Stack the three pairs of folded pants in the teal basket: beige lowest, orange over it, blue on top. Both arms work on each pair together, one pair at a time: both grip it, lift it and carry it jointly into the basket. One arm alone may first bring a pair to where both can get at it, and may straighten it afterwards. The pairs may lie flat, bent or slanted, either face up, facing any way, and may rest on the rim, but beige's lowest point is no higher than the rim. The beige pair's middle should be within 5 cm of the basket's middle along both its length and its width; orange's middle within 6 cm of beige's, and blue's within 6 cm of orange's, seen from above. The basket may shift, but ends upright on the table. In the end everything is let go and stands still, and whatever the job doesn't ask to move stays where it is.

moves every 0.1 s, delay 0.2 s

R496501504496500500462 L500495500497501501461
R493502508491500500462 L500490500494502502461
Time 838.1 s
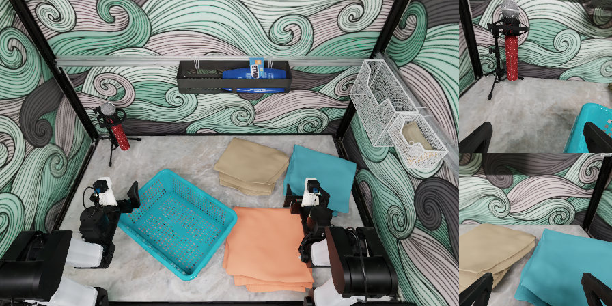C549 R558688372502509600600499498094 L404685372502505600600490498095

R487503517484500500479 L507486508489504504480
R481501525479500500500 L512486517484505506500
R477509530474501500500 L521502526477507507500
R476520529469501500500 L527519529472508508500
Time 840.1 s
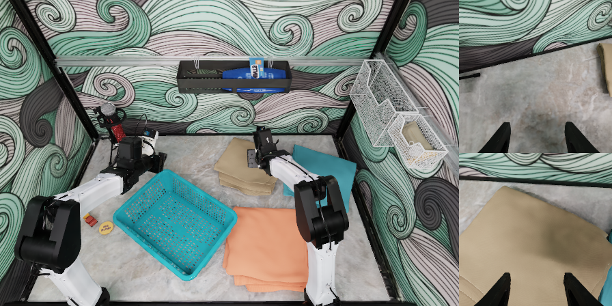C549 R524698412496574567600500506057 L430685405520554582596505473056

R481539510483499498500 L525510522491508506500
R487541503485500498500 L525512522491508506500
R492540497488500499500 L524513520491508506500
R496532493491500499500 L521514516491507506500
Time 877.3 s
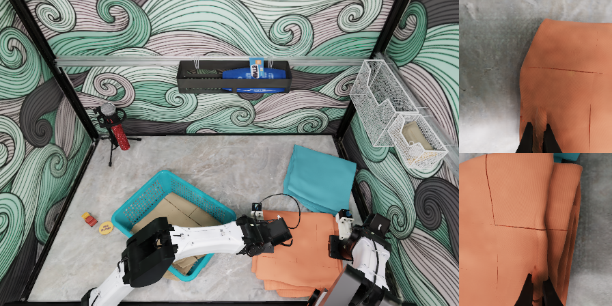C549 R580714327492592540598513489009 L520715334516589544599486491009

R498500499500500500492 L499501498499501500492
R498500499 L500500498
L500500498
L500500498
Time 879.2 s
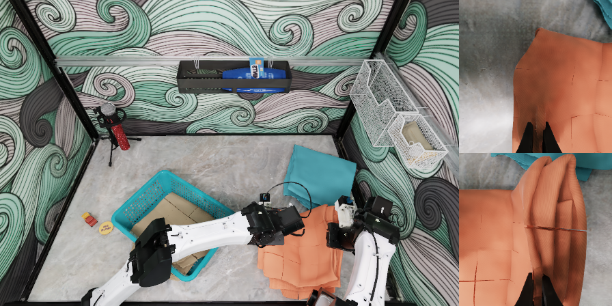C549 R570691326485591538597521488009 L526700333517591539598485491009

R492461506505506503492 L488424505504504491492
R496469508506505501492 L491430506505503490492
R486463510506507501492 L480421509505504489492
R489468510506506501492 L483428508505504489492
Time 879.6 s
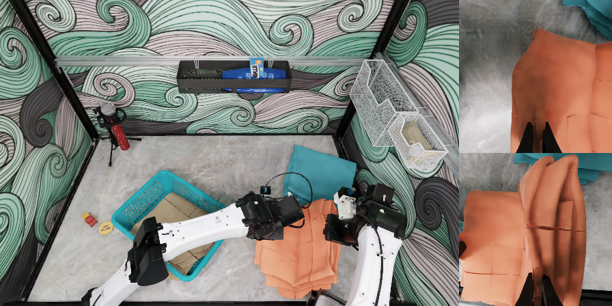C549 R565680325481591536595526486009 L524691333519592536598485487009

R479453512507508500492 L472414514506505487492
R491463511507509499492 L478423512507504487492
R483464511507510500492 L472428511506506489492
R480469510506512500492 L468435512506506490492
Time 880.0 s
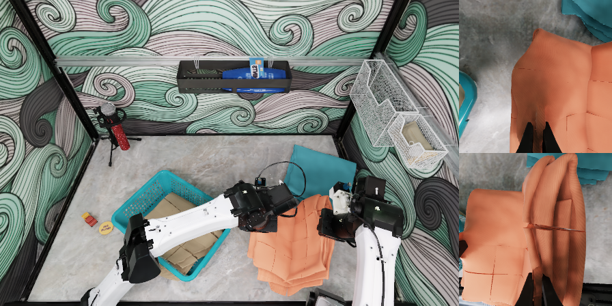C549 R558672326478591537595529484009 L518682335521592533597483484009

R473467511506513500492 L462438513506507490492
R482469512507513500492 L469442512507505490492
R483472513507516500492 L468440514508506489492
R479476513506516501492 L468442515509507488492
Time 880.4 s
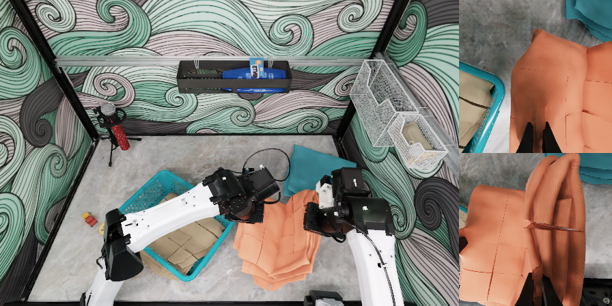C549 R547666326478590537594529483009 L509675337523593530596482480009

R469475515507515501492 L461446515508507489492
R478477517508515502492 L469447515509505488492
R477478519509517502492 L470447517511506487492
R473479518509517503492 L468451517511507488492
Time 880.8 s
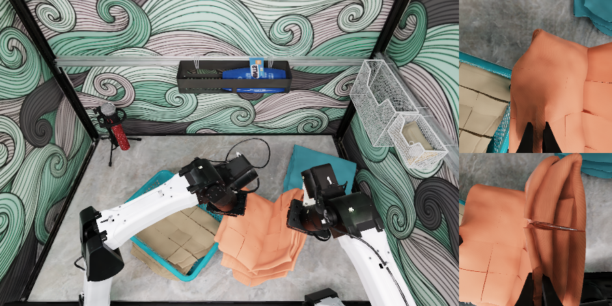C549 R537663325481591537593528478009 L498671339525593525595481475009

R464478519509516503492 L461455518510508489492
R473479520510515504492 L471454516511506488492
R472480521510516505492 L471454516512506488492
R468481520510515506492 L470457515512508489492
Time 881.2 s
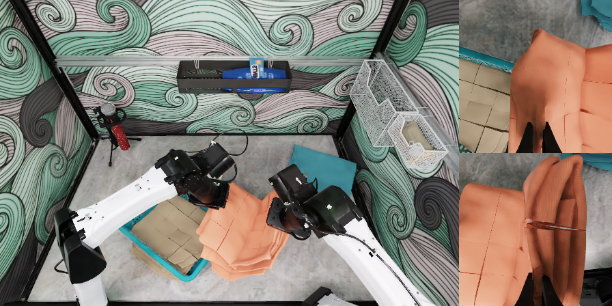C549 R526662326485591538592527472009 L486669343528593522593479471009

R459480520511515505492 L464459515512509489492
R468481521510513505492 L471459513512507490492
R467481521511514506492 L471459512513508490492
R465481520511514507492 L470460512513509490492
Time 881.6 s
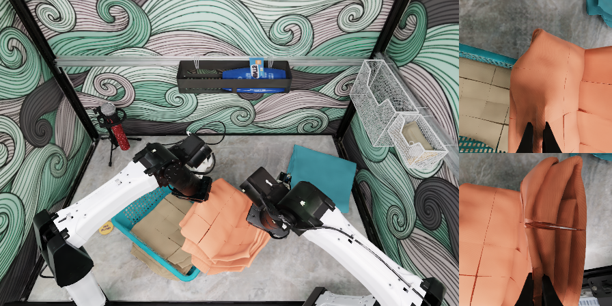C549 R515662327489591539590526465009 L476667347531593519591476467009

R457480520511513507492 L463463512512509491492
R466482520510512506492 L470463509512508492492
R465483520510512507492 L471463508513508492492
R463483519510511507492 L470465507513509492492
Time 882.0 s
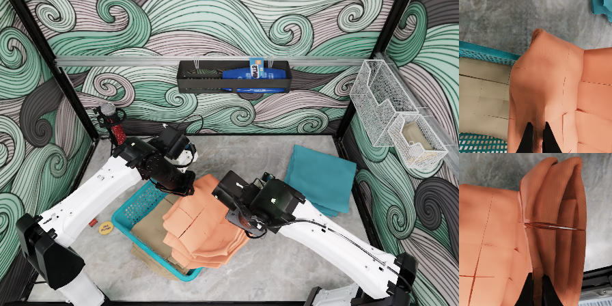C549 R504661328491590542587528460009 L465666351534592518589474463009

R455483520510511507492 L462467508512509493492
R465484520509510506492 L470467506512508494492
R466489519509510505492 L471470505513509494492
R465491518509510505492 L471473505513509494492
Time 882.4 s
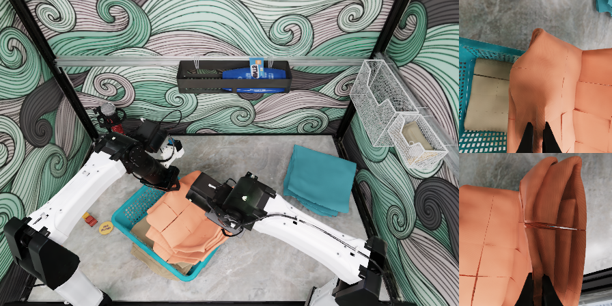C549 R492661329491589544584530455009 L454666354537592516587472460009

R458492519510510505492 L465476505512509494492
R467493519509509505492 L471475503512508495492
R471501518509509504492 L476482502513508495492
R472506518509509505492 L479491502513509495492
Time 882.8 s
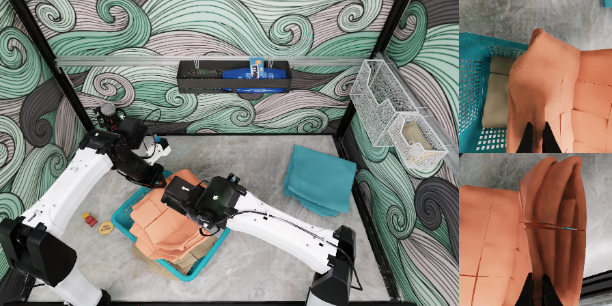C549 R480663330492589545581532451009 L443667357539591514585470456009

R466511520510509506492 L476499503512509496492
R472506522511508505492 L481491505514507496492
R484510522511508505492 L488494506515506497492
R494515520512507506492 L493501507515506497492
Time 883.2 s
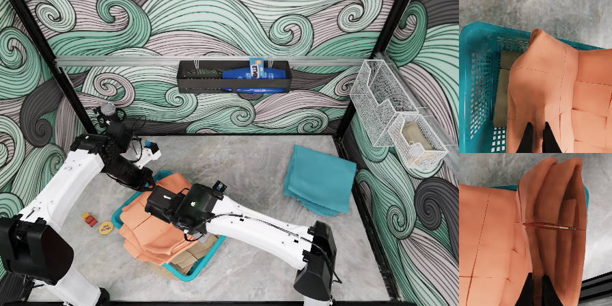C549 R472670329494590544580531448009 L435674358541590511582468453009

R501523517512507505492 L493507509514505497492
R499513518512507506492 L493501508513503497492
R495502521514506509492 L495497508513503497492
R494495522515506511492 L497494509512503497492
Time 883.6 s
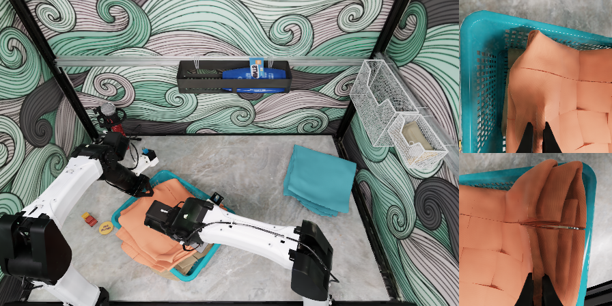C549 R472683327498591542581526447009 L431683359542590512581469450009

R497497520514506509492 L497494509512502497492
R497496521513506508492 L497492510511502497492
R496494521513506508492 L498492508510502497492
R495492521513505508492 L499489508510502497492
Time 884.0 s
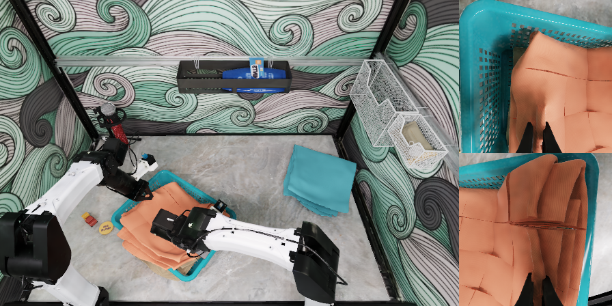C549 R473689327496590543580529447009 L429689360543589513580469449009

R494490520512505508492 L500490507509502498492
R494488520512505508492 L500490507508502498492
R494489519512505507492 L499490507508502498492
R495490518511505507492 L499491506507502498492
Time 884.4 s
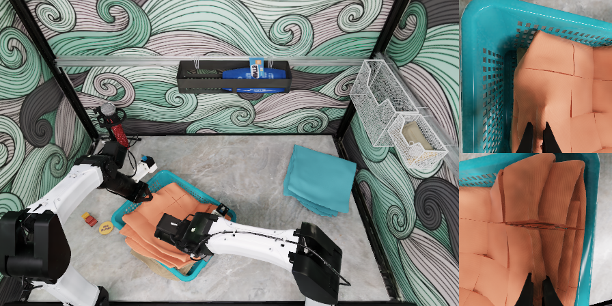C549 R474693327496589545579530447009 L428692361543589515580470448009

R495487518511505506492 L499489505507502498492
R494485518511504506492 L500486505508502498492
R494483519511504506492 L501484505508502498492
R494483518510504506492 L501483504508502498492
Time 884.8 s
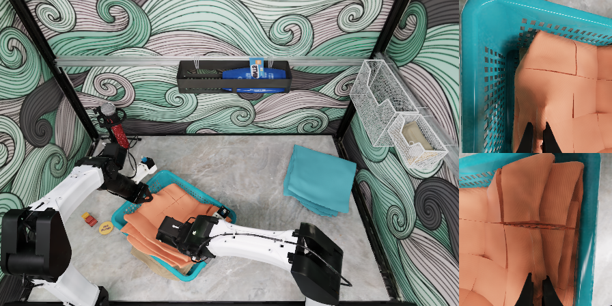C549 R475695327495589545578532446009 L428695362543589515580470448009

R494482518510504506492 L502481504507502498492
R494482518510504506492 L502481504507502498492
R495483517509503505492 L502481503507502498492
R495486514508503504492 L502482503506502498492
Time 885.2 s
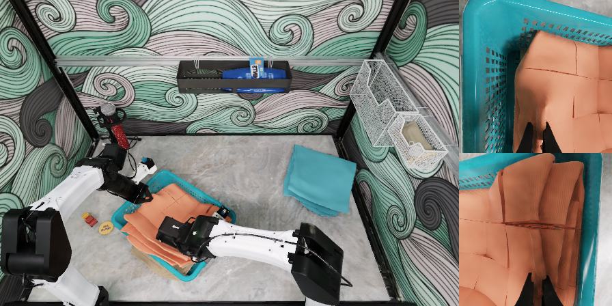C549 R474695327495588547578533446009 L427695362543589516580470448009

R497490513507503503492 L502484502505501499492
R498492510505503502492 L502489501
R499494508504503501492 L501495500
R501495507503502501492 L501498499
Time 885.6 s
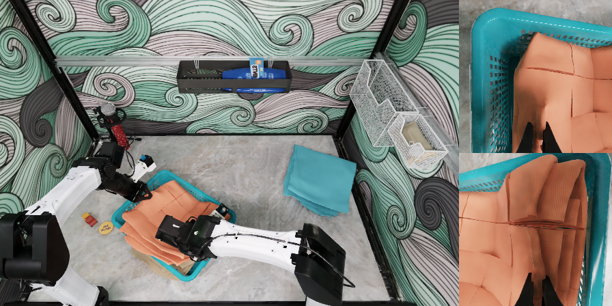C549 R473693329492586551577538448009 L428691363544587520579473444009

R501496506502502500492
R502498505
R502498504
R503500503
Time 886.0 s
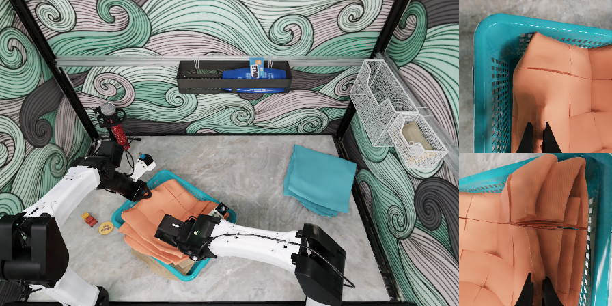C549 R472692330491585552576540448009 L428691363544587521578473444009

R503501503
R503501502
R502501501
R502502501
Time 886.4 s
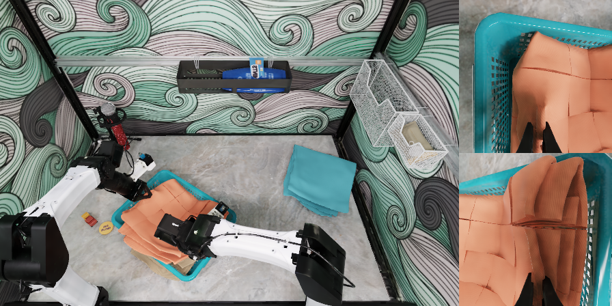C549 R472691331491584553576540448009 L428690363544587521579473445009

R502502500
R502502500
R502502500
R502502499
R502502499
R502502499
R502502499500500499540 L500501500500501500540
R501502499500500499540 L500501500500501500540
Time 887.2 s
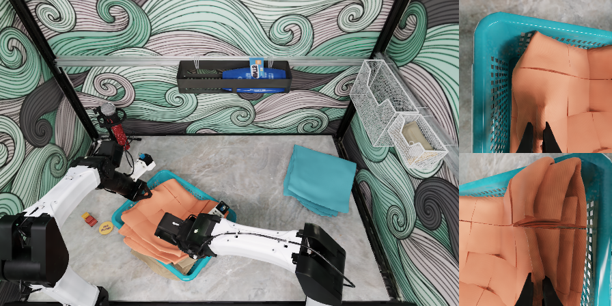C549 R472691331491584553575541448009 L428690363545587521579472445009

R499503496498498500537 L500501502501501500536
R493506486495494500510 L498500506503500501509
R492507485494494501505 L498500508504500501505
R492507485494494501500 L498500507504500502500
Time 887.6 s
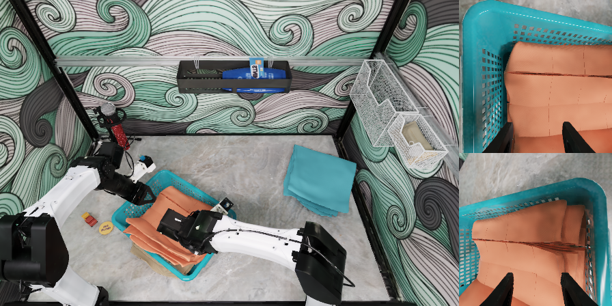C549 R475689335496581559572543445053 L428691360546587517578469446053

R493507487494495501500 L498500507503500502500
R496506490495496500500 L498501505
R498493494495497499500 L498491504503499501500
R500479497496498499500 L498481503503499500500
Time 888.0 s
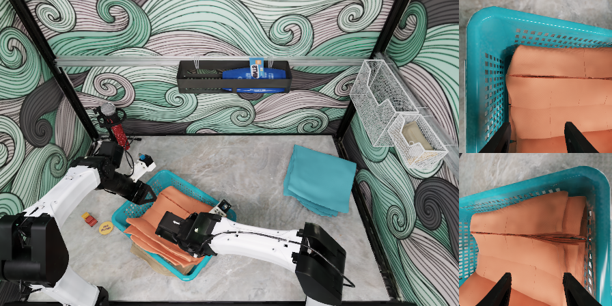C549 R474690333494582556573542447056 L428690362546587519578470446055

R500455499496498498500 L499460502505497498500
R502438500496498496500 L499444500505496497500
R517437506495498493500 L502435497504495496500
R534449512494498489500 L504435495502494495500
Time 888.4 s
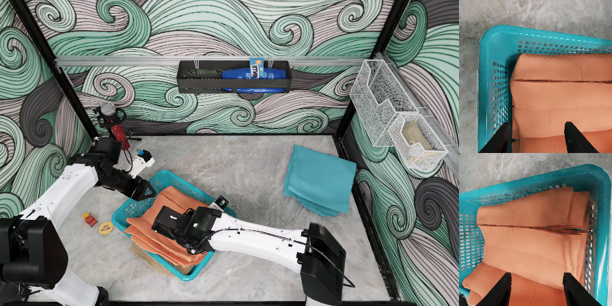C549 R471681332489584553574542448056 L428684364546586524579473444055

R551481517492498485500 L516456494498495495500
R554502519492498485500 L527475495495495495500
R551512518493497488500 L535489496494496496500
R536507510495496493500 L526496498494496497500
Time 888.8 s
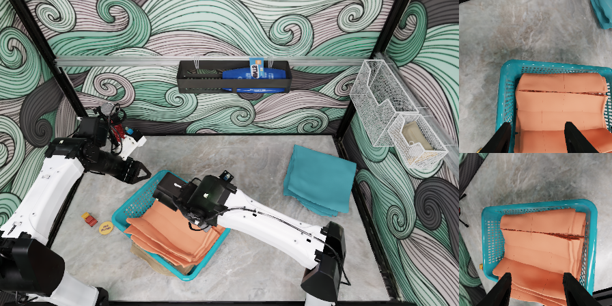C549 R477663337491586551576539448056 L430663366547581535580477445055

R533504512497496496500 L524503505496494498500
R532505515498496497500 L527511510497493499500
R536511519498496497500 L535515514498493499500
R528507518499497498500 L528516513498495500500
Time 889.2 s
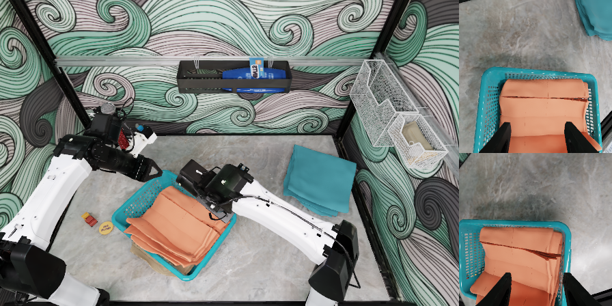C549 R489667342498589545580529447056 L440659365550580534580473446055

R525506518500496499500 L526520516498493500500
R526506520500496500500 L528522517498493500500
R532509522500496499500 L534523517499493500500
R526505519 L528521515499494500500
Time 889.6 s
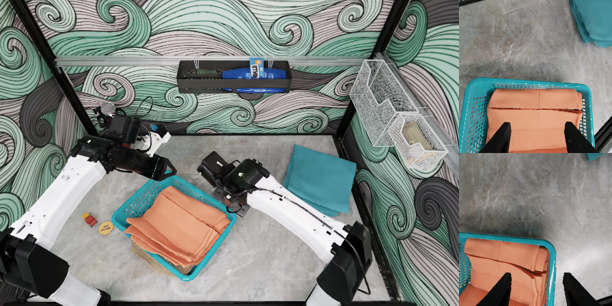C549 R500670347500591542582524448056 L450660366550579536581473448055

R524505518501496499500 L527521516499493500500
R525506519500496499500 L529520517500493500500
R532509522500496499500 L535522518500493500500
R527506519 L529520515500495500500
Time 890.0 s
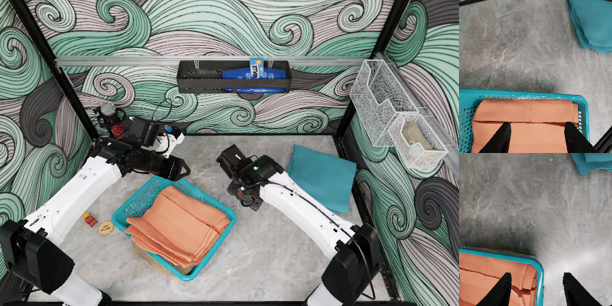C549 R509674353502591540583521449056 L460663369550578538582472450055

R525506518501496499500 L528518517500494500500
R526505520501495499500 L530516518501493499500
R532508523500496499500 L536516519502493499500
R527506519 L531513516502495499500
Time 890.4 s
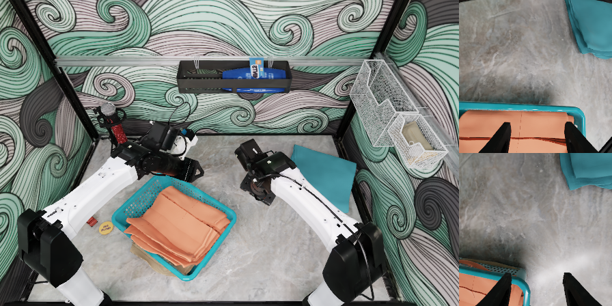C549 R519677359503592538584518449056 L469668371549578538583472452055

R525509519500496499500 L530511517502494499500
R525512521499495498500 L530510519503493499500
R531517524499496498500 L536512520503493499500
R526515521499497498500 L530513515502495499500
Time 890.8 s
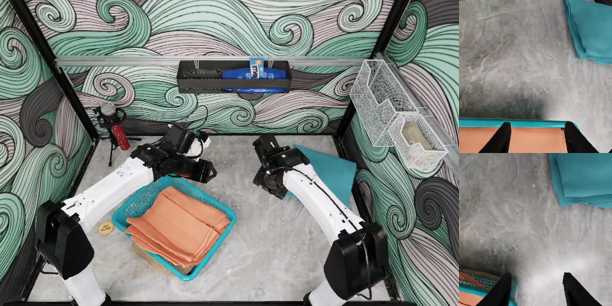C549 R529678364503592538585517451056 L479671373548578540584472453055

R525516521499496498500 L527514515502495499500
R527515522499496498500 L525513516502494499500
R532517526498496497500 L530512518503494499500
R527513522499498498500 L526512514502496499500
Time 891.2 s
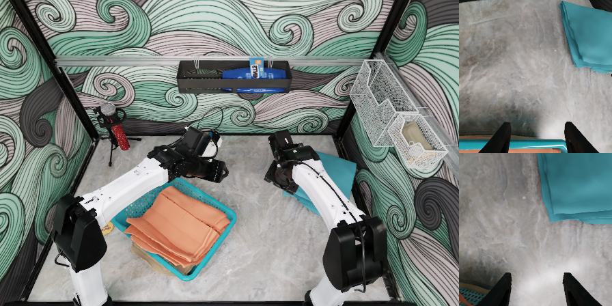C549 R539682370505593537587514452056 L488674375548577542585472455055

R526511524500497498500 L524514512501496500500
R527506527501497498500 L522515512501495500500
R532507531502496498500 L525515514502495500500
R527506526502498498500 L521515510501496500500
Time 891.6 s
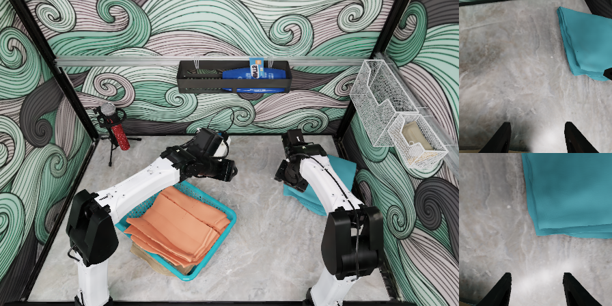C549 R548688374507594532588510453056 L495676378548575545585472456055

R527508525501497498500 L519517510501496500500
R528507527501497498500 L518516511501496500500
R533509532501497498500 L520516512502496500500
R529508525 L518516510501497500500
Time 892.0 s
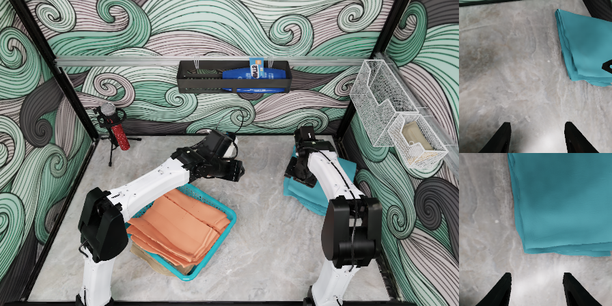C549 R558691380509595531589507455056 L501678379548575546586472457056

R529510524501498498500 L516517509501497501500
R529511525501498498500 L515517509501496501500
R534512530502498498500 L517518510501496500500
R528511524 L514518508501497500500
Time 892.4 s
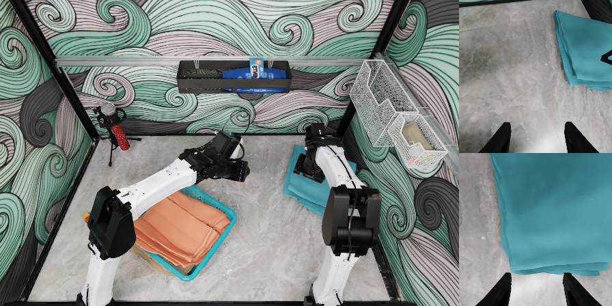C549 R567695386511595530590504456056 L506680381548574547586472457056

R528515522501499498500 L514519508501497501500
R527518523 L514519508501497501500
R528519526502498498500 L515519509501497500500
R529527523 L515522508501497500500
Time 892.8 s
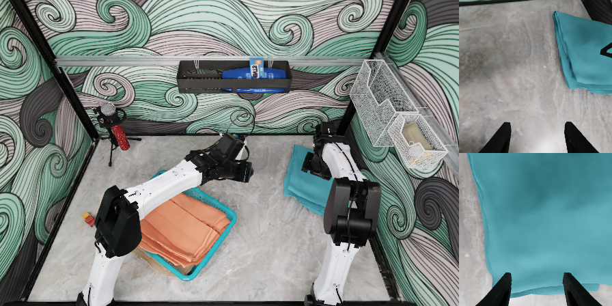C549 R576699391512595529590502457056 L509682382547574548586472458056

R528532521501500499500 L514524508501497501500
R520531518 L513525508501497501500
R513530516 L513524507
R507522512503500499500 L511523507
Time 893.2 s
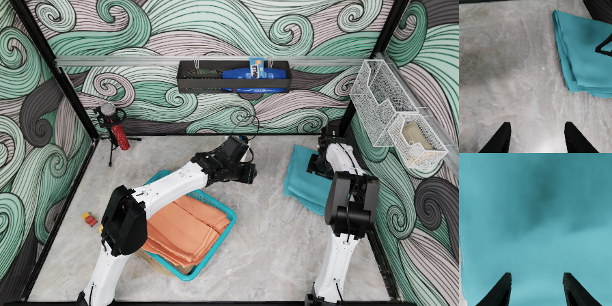C549 R584708396513595528591500458056 L512686382547574548587472458056

R505519509503500500500 L510522507
R504521505 L509522507
R504523503 L508522506
R500521498 L507523505
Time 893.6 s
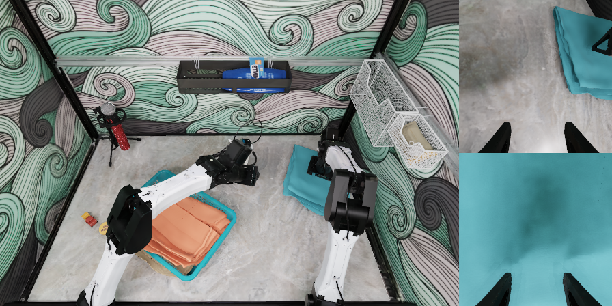C549 R585713399514594530591500459056 L514690383547574549587472459056

R496518494 L506525504
R487515486 L504529503
R480513477 L503533502
R469512468497502501500 L502535501499498502500
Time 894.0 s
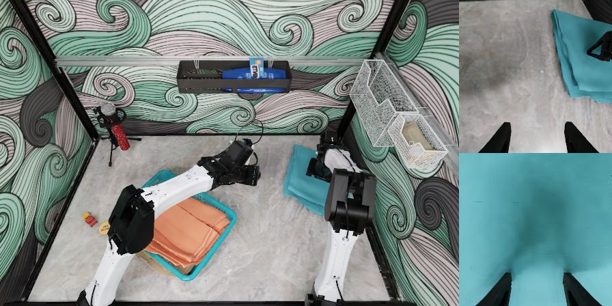C549 R585715399515593533591500459056 L516690384548572550586471458056

R462512462495501502500 L502534501499498502500
R466512465495502503500 L502531501499498502500
R467512465495502503500 L502529502499498502500
R468511464495503503500 L502529502499498502500
